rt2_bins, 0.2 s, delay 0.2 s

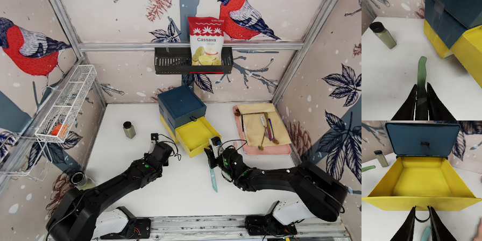R 314 -65 120, 82 44 -37, 48 -88 0, 29. L 295 182 124, 75 5 -65, 6 -100 0, 18. Camera -133 85 883, 64 -2 -77, -2 -100 1

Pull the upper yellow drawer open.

0 128 128 128 128 128 128 255 128 128 128 128 128 128 255
